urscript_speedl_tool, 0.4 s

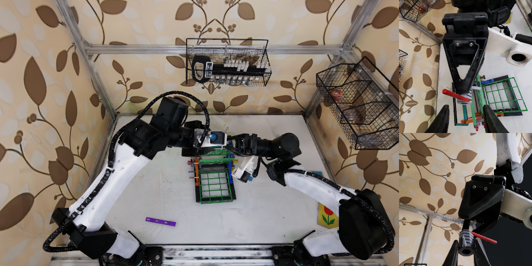R 74 524 390, -97 -23 0, 20 -86 -48, 16. L 36 514 383, 75 60 28, -8 51 -86, 40. Camera 898, 0 77 63, 100 0 0

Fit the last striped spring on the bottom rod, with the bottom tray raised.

speedl(in_tool([0.000, 0.003, -0.001, 0.00, 0.00, 0.00]), a=5) # right
rq_move(255) # right
speedl(in_tool([0.001, 0.001, -0.001, 0.00, 0.00, 0.00]), a=5) # left
rq_move(143) # left
